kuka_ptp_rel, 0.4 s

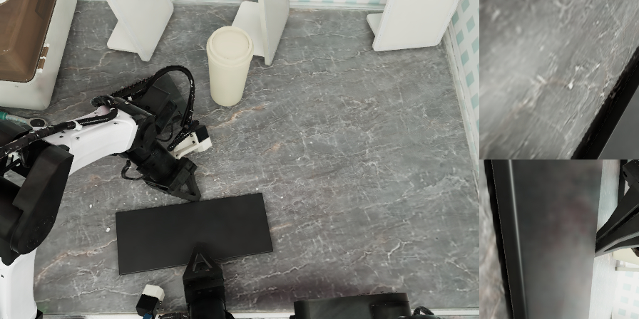R joints 93 111 47 -13 65 -14, 134 11 26, 89 14 -43, 42 8 90, 43. L joints -29 122 75 -44 44 4, 264 28 10, -35 -60 -72, -40 -60 69, 0. Camera -1 -1 851, 38 -7 -92, -1 -100 7

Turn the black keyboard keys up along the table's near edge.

R: PTP_REL {A1 -0.71, A2 -2.41, A3 0.64, A4 -1.68, A5 -0.25, A6 -1.50}
R: GRIP(43.9)
L: PTP_REL {A1 -0.09, A2 0.10, A3 0.31, A4 -0.42, A5 -0.26, A6 -0.14}
